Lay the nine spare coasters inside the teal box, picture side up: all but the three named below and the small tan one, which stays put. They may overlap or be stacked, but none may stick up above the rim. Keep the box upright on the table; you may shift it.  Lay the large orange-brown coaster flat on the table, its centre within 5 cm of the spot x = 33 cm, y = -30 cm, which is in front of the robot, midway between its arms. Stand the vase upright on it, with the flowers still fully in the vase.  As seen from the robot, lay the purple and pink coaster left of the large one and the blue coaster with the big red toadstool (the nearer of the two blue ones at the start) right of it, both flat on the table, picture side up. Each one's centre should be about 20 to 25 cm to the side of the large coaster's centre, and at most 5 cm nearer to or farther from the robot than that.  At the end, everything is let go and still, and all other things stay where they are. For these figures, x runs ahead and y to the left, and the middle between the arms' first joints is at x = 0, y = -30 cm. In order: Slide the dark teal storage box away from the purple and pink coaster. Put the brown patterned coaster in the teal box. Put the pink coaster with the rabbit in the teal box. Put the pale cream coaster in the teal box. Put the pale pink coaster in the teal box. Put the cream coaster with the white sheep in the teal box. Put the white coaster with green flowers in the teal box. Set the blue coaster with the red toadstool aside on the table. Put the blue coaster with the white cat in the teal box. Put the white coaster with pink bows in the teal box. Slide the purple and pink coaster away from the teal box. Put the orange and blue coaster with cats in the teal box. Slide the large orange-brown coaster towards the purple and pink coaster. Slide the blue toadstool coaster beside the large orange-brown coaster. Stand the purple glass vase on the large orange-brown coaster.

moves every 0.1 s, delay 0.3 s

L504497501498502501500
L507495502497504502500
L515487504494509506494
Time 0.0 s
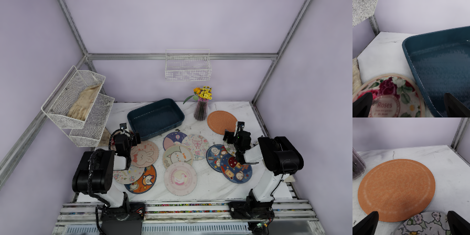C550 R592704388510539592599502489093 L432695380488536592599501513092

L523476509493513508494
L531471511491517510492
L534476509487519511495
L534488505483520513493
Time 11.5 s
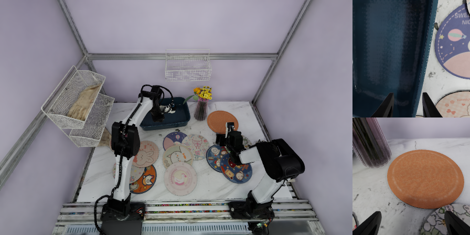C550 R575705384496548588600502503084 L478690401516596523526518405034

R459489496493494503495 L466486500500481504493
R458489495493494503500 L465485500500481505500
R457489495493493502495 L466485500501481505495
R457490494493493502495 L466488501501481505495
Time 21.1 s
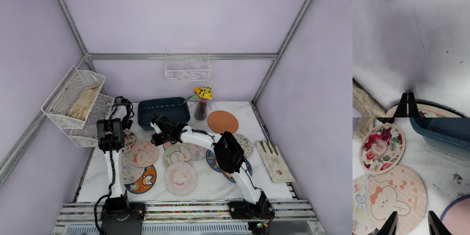C550 R470699368444579525573533560040 L412718402466594508593535486000

L509505473494501497500
L509505472494501497500
L510505473494501496500
L510505472494500496500
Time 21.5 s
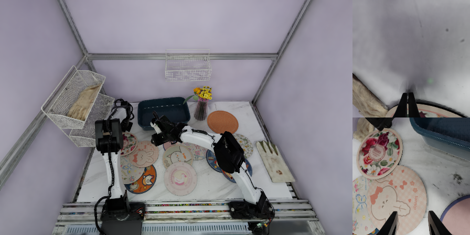C550 R470699368444579525573533560040 L412718397465593509592536486000

L511505471493500496500
L512505467493500496500
L512505464493501496500
L513505461493501496500
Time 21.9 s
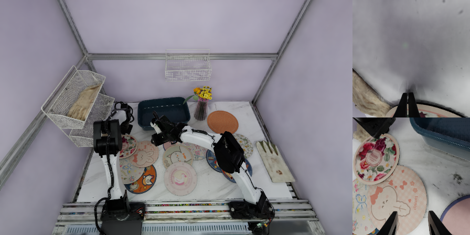C550 R470699368444579525573533560040 L413718392465593509592536487000

L513505462494501496500
L513505464494501496500
L513505464494501496500
L512505470494500496500
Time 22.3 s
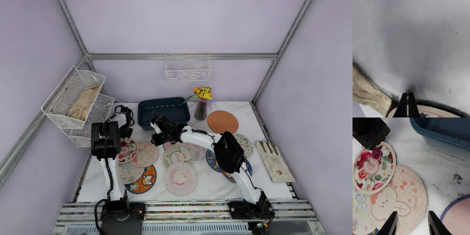C550 R470699368444579525573533560040 L415718384465593509592536486000

L511504474494500496500
L509502485494500496500
L507500490494501496500
L506493494494501496500
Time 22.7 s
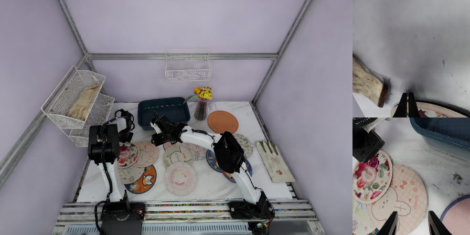C550 R470699368444579525573533560040 L416718378464593509592536486000

L505486498494501496500
L504478501495501496500
L503473504497501497500
L503480502
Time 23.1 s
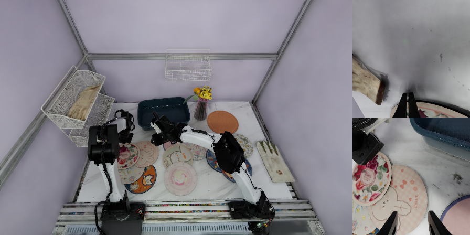C550 R470699368444579525573533560040 L417717376466594505593534485000

L503487500
L502491500
L502490502
L501490505
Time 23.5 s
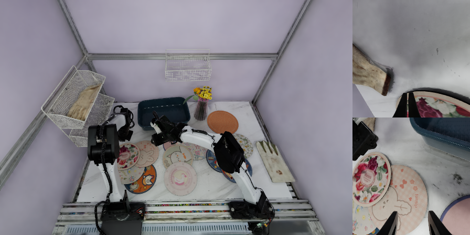C550 R470699368444579525573533560040 L417713376468595503593532484000

L501490505
L501491505
L501494504
L501495502
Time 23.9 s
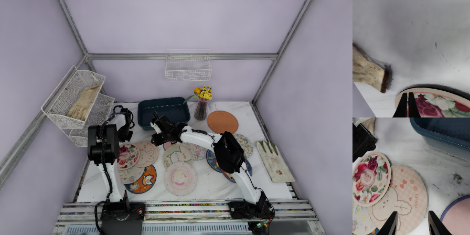C550 R470699368444579525573533560040 L418713376468595502594531484000

L500496502
L500497501
L500497501
L500497501
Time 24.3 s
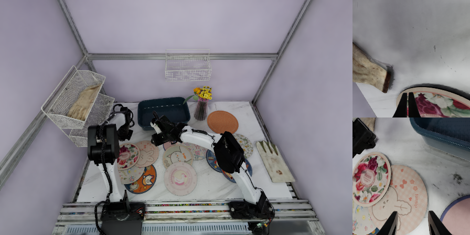C550 R470699368444579525573533560040 L418712377469595502594531484000

L500497501
L500497501
L499497501
L499498501
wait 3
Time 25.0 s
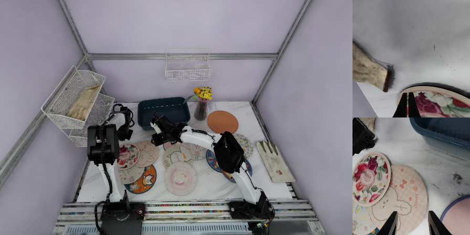C550 R470699368444579525573533560040 L418711377469595503594531483000

L501499501501497500500
L502499501501493499500
R500501501 L503497501501486498500
R500501502 L504497501501480497500
R500502502 L506500499500476496500
R500502503 L507505495498474495500
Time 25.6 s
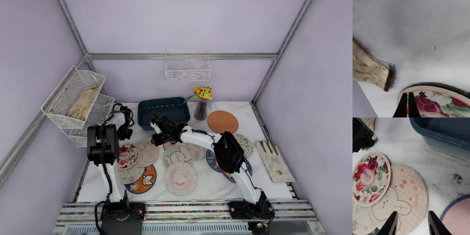C550 R470699368444579525573533560040 L418709378469595504594531488000

R500503503 L508512492495473494500
R500503503 L509515491494472493500
R499504503 L509514491494472493500
R499504503 L509513491494472494500
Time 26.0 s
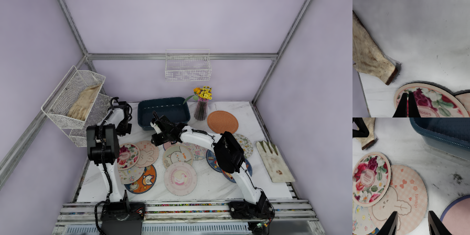C550 R470699368444579525573533560040 L419704381472596503596527511000

R500505503 L508512490494472494500
R500505504 L508512491494471494500
R500506504 L508513490494471494500
R500507504 L509513491494472494500
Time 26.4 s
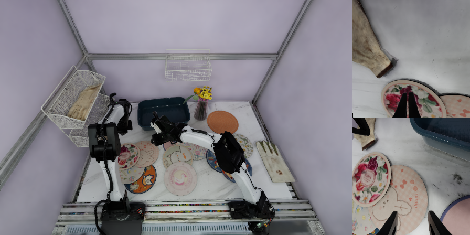C550 R470699368444579525573533560040 L421702382478598499592521534000

R500507504 L507520490493477495500
R500507504 L505526490493483496500
R500507503 L503530490493487497500
R500507503 L501529491493491498500
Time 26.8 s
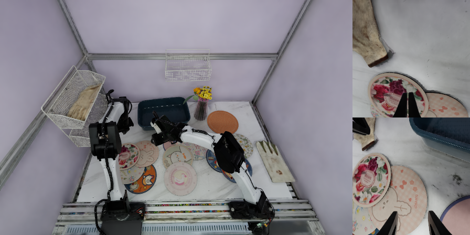C550 R470699368444579525573533560040 L424701382484599496582515555000

R499505502 L500530491493493499500
R499502501 L499532490492495499500
R498498501 L499533489492496499500
R498495501 L498533489492497499500
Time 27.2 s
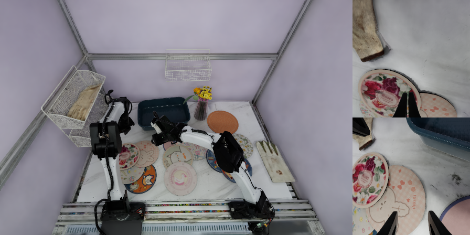C550 R470702369445580525574533559040 L425702383487599495578514562000

R498495501 L498530489493497499500
R498496501 L498526490493497499500
R498496501 L498524490493497500500
R499497501 L498523490493497500500
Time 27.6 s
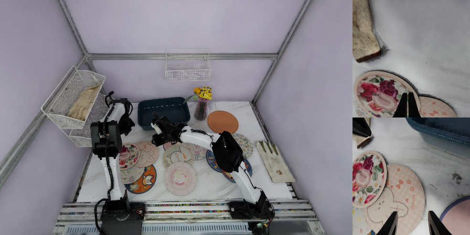C550 R470702369445580524573533560040 L425705382487599494577514562000

R499498501 L498523490493497500500
L498523489493498500500
L498520490493498500500
L498512493495499500500
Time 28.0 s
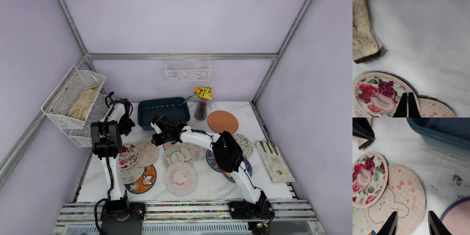C550 R470701369444579525573533560040 L425706382487599494577514563000

L498503498
L499498499
L499497500
L500497500
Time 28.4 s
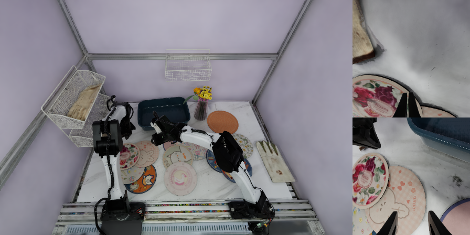C550 R470701369444579525573533560040 L425712380488599488576517563000

L500497500
L500497500
L499497501
L499497502
L500497502
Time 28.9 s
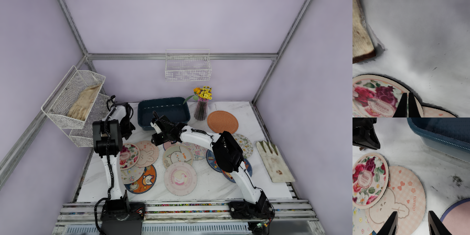C550 R470701369444579525573533560040 L425712379488598487576518563000

L500498502
L499499501
L500499501
L499503502
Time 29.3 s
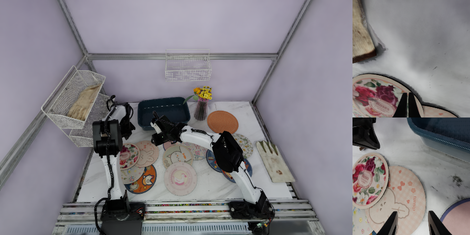C550 R470701369444579525573533560040 L424712379488598487576518563000

L498507502
L497514503
L496520502
L496524500
L497526496
L499525496
L500522496
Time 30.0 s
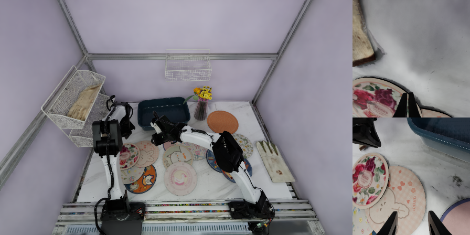C550 R470701369444579525573533560040 L424713381487599489575517564000

L500517496
L500514494
L501511489
L501509484
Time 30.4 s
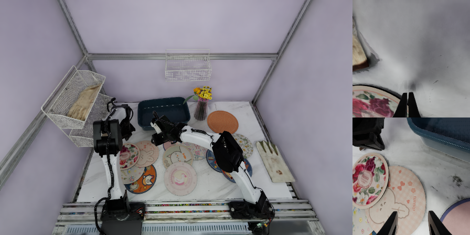C550 R470701369444579525573533560040 L423717381487599489575517564000

L502506477
L503505471
L504505466497500499500
L504505466
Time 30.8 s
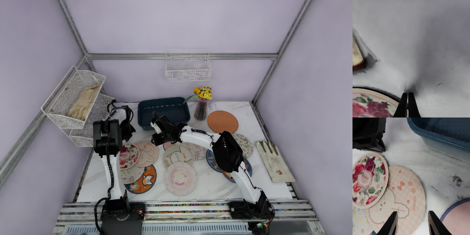C550 R470701369444579525573533560040 L423718379487599490575516564000

L504505466
L504505466
L504505468
L504505470
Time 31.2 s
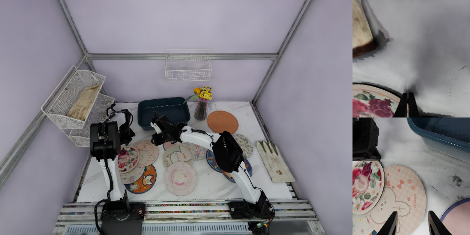C550 R470701369444579525573533560040 L424718371487599490575517564000

L503504479
L502503486
L501499495
L501496499
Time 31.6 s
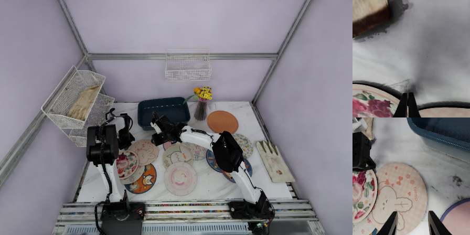C550 R470701369444579525573533560040 L425718363487599489575517564000

R499500499 L501486499
R499500498 L501478499
R494501495 L504480482501501498514
R488501491 L506483466503501498506
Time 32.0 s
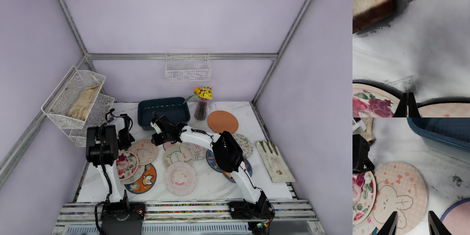C550 R470701369444579525573533560040 L425717364487599489575517564000

R487501491 L507485461504501498500
R484499488 L507489462506502497500
R483498486 L507494465508502497505
R482498487 L508498459509502496505
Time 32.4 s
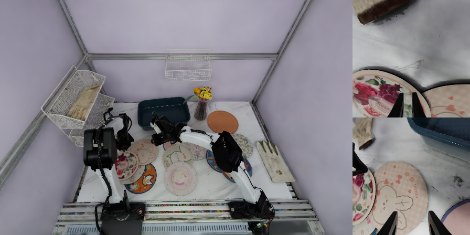C550 R468702368444579524572533560040 L426711355487598489575517564003

R487498491 L507498473508502497505
R488500491 L504497476511503496507
R487500490 L502498473512503496506
R485499489 L502499464513504495500
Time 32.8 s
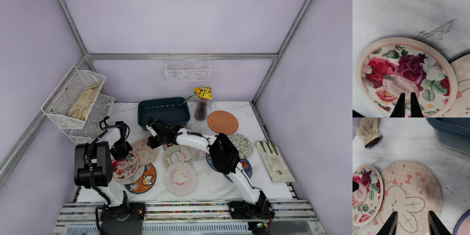C550 R463702364443579523571534561040 L427709342488599494575513564005

R480500484 L497495465517505494508
R477501481 L491493470522507494508
R475501481 L484493478524508493512
R476502481 L482493487526511493509
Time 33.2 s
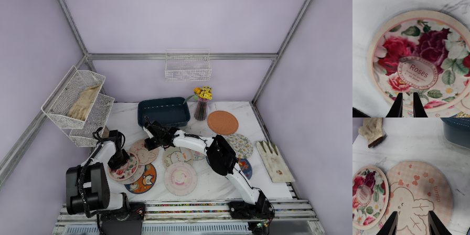C550 R458702361443579524572533561040 L425708330491599506576503566014

R478502482500503499500 L481494502525514494512
R481502484500504499500 L483496511525517495508
R486502488500504499500 L489495517522517496500
R490506491500503499500 L493500520520516498500
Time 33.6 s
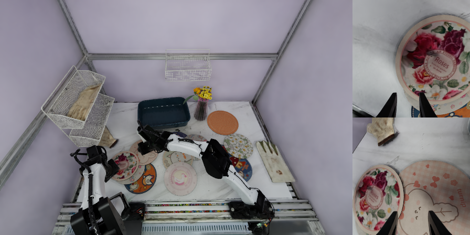C550 R450703356442578523571534562040 L417705322494597525572487568028

R494510494500503499500 L496504520517514499500
R495512496500503499500 L497507519515511500500
R495510496 L496506516513509500500
R494507497 L498506514511507501500
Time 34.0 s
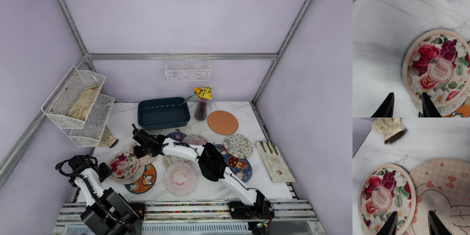C550 R445705352443579524572533561040 L411705323502591541576472558034

R494504498 L499506512509506501500
R494503499502502502500 L502507510508505501500
R495505499502502502500 L502508509507504501500
R496506499 L502507508507503501500
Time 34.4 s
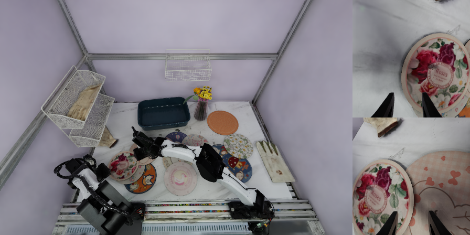C550 R446709351445580523573533560040 L410707324505589546578468554034

R498508498 L502504508506503501500
R499507497 L501501508506503501500
R499507497 L501500508506503501500
R499507497 L502500508505503500500
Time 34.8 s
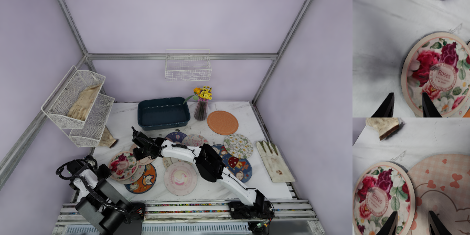C550 R444709352443579524572533560040 L410710325505588547578467553034

R499507497 L503500507505503500500
R500507497 L503500506504503500500
R500505498 L503500504503502500500
L501499503
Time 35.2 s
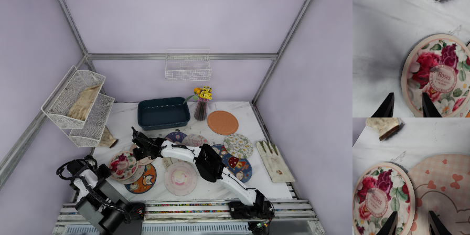C550 R444710351443579525573533560040 L409710326505587549579467552034

hold
R500498501
hold
hold
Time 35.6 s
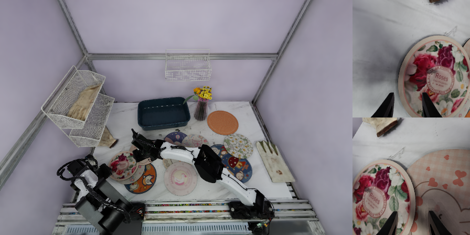C550 R444711351444579525573533560040 L410710327506586551580465550034

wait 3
R497501501501498502500 L499504498500498500500
R493503502503496503500 L499508496500496500500
R490506502504495504500 L498513496500494500500
R487507502505494505500 L496514496500492500500
R489509501505494504500 L494510498500492501500
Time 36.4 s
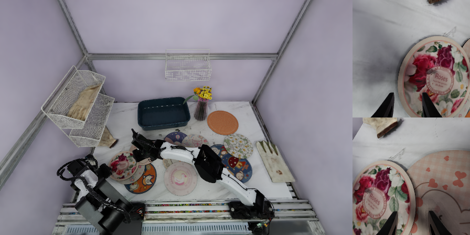C550 R444712351443578526573533560040 L410711327506586551580465549034

R492510500503495502500 L493509499500493502500
R494510499502496501500 L493509499500495502500
R495506498502496501500 L494507499499496501500
R496506498501497501500 L494507499499496501500
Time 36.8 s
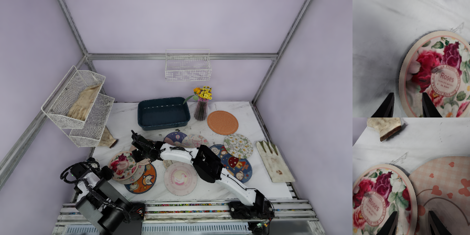C550 R441713352440575528571533563040 L411714326505586552577464552034

R497509497501497501500 L494507499499497501500
R498509497501497500500 L495507499499497501500
R499511497500497499500 L496506498499497501500
R500512496500497498500 L498507497498497500500
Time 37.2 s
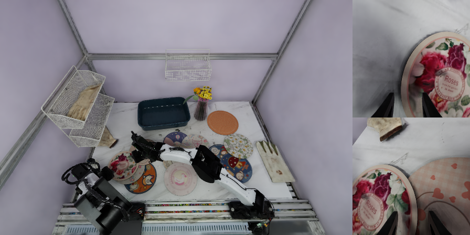C550 R440715353439574528570533564040 L411716326503585552577464553034

R500512496499497498500 L499507496497497499500
R500512496499497498500 L500507495497497499500
R501512495499497498500 L500507494497497499500
R501512496500497498500 L501507494496497499500
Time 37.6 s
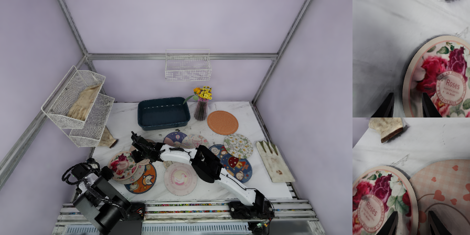C550 R440714353438573529569533564040 L409716327502584554577465553034

R501512496499497498500 L501507494496497498500
R501512496499498498500 L501507494496498499500
R502512495499498498500 L501506494497498499500
R502511495498498498500 L502506494497498499500
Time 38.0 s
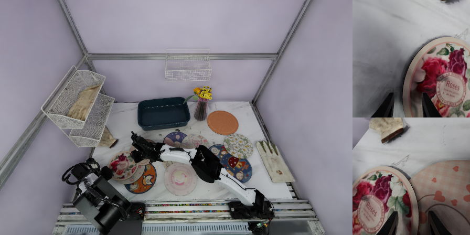C550 R440715353438573529569533565040 L409716327501584554577464553034

R503511495498499497500 L502506494497499499500
R503511496498499497500 L502506494497499499500
R503511496498499497500 L502506494497499499500
R503510496498499497500 L502506494497499499500
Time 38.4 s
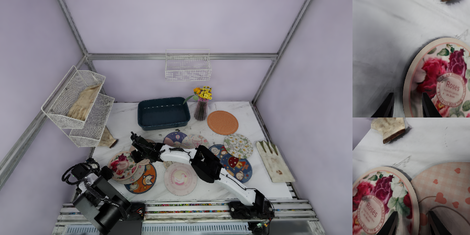C550 R439715353437572529568533566040 L409716327501584554576464554034

R503510496498500498500 L502506494497499499500
R503510496498500498500 L502506494497499499500
R503510496498500498500 L502506494497499499500
R503510496498500498500 L502506494497499499500
R503510496498500498500 L502506494497499499500
R503510496498500498500 L502506494497499499500
R503510496498500498500 L502506494497499499500
R503512496498500498500 L502507494497499499500
R503513496498500498500 L502508494497499499500
R503514496497500498500 L502509494497499499500
R504516496497500497500 L503509494496499498500
R501515493497500497500 L506509495496499498500
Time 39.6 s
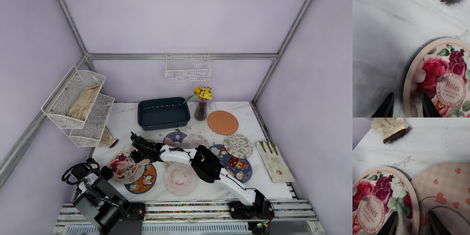C550 R439715353437572529567533566040 L409716327501584555577464554034

R499515491497500497500 L509509496495499498500
R496514489497500497500 L511508497495498498500
R493513485497500497500 L514507498495499497500
R493511483497500496500 L515506498496499496500
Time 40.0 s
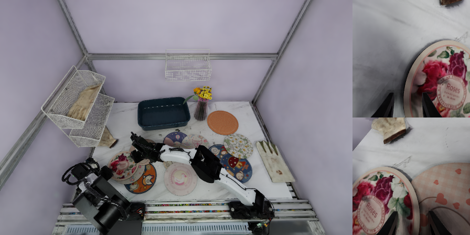C550 R439715353436571529567533566040 L408716328500583555577465554034

R494509481497500496500 L517505499496499495500
R496508482496500496500 L516502498497499495500
R498508482496500496500 L515499497497499495500
R498507482495499496500 L512496496498499495500
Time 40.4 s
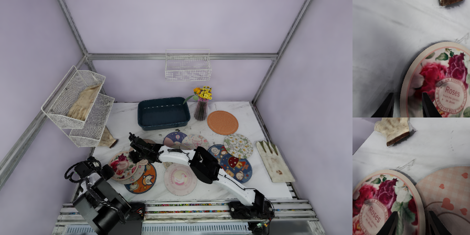C550 R436715353436570530567532567040 L409716329497584554577468555034

R498507482495499497500 L512493497498501495500
R498506482495499498500 L510490499502501493500
R498506482494499499500 L508486502505501491500
R498506481493499500500 L506483504511501486500
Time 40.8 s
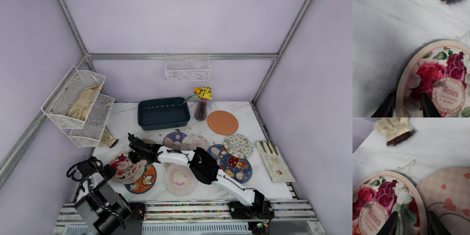C550 R436715353437571531568531567040 L411716329497586551576468557034

R497505480492499501500 L505480506517502483500
R497504480491498502508 L503479509521502482500
R497504479491498502508 L503477512524504483500
R498504480491498502507 L504476515525504485500
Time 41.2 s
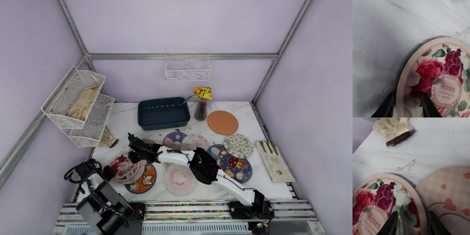C550 R436715353437571531568532566040 L413716326505584554568458559034

R499505481491498501500 L503476516525504487500
R500505481491498500500 L506477518524504488493
R500505481491498500500 L509478521524503488493
R500505481492497500500 L511476522524503488490
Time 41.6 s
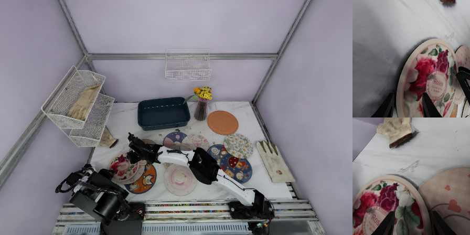C550 R434714352434569530567536565050 L413715325517573566557438554034

R501506481492497499500 L514473522525503485494
R505502484492497499500 L512471517522502486487
R510498488492497498500 L507468513518501489489
R517488493492497498500 L505464512516502491486
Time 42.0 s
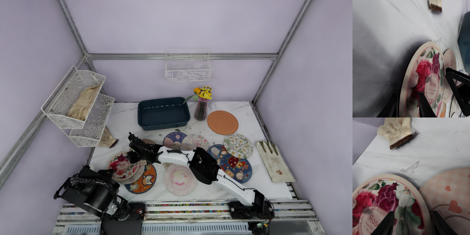C550 R434714352434569530567537564050 L414714328523563574550427547024

R523477498493498497500 L505465509513503493490
R536473500494500495500 L505470505508503495489
R546469504497503494500 L503478501503502499494
R547467506499505494500 L500484500500502503500
